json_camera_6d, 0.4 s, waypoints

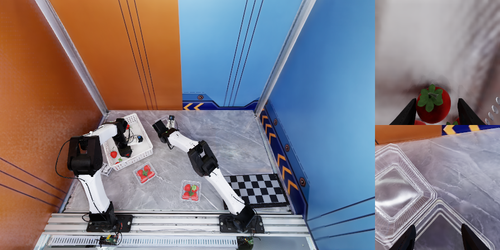R -100 43 1072, 13 -15 98, 98 15 -10, 60. L -370 171 985, 1 66 75, 51 65 -57, 53. Camera 892, -1 -65 -76
{"right": {"position": [-0.100, 0.043, 1.072], "rotation": [0.132, -0.977, -0.166, 0.983, 0.150, -0.104], "gripper": 0.060}, "left": {"position": [-0.370, 0.171, 0.985], "rotation": [0.860, -0.388, 0.331, 0.510, 0.645, -0.569], "gripper": 0.053}}

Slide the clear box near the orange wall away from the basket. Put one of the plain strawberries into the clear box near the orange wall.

{"right": {"position": [-0.083, 0.071, 1.083], "rotation": [0.027, -0.998, -0.063, 0.999, 0.030, -0.042], "gripper": 0.080}, "left": {"position": [-0.369, 0.168, 0.991], "rotation": [0.865, -0.389, 0.318, 0.503, 0.660, -0.559], "gripper": 0.045}}
